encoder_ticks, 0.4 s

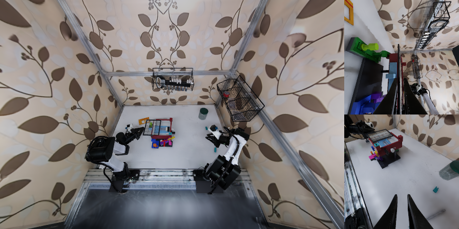R joints -41 69 59 -85 -55 -96, 212 -307 214, 51 65 -56, 79 -61 0, 20. L joints 4 92 12 77 48 -84, 324 204 150, 72 -70 -2, -2 -6 100, 12. Camera -140 -64 896, 64 2 -77, 1 -100 -2
1578,2830,2714,1086,1418,957,20,2095,3099,2185,2920,2599,1096,12

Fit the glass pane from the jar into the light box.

1578,2830,2714,1086,1418,957,20,2121,2882,2233,2503,2574,1326,12
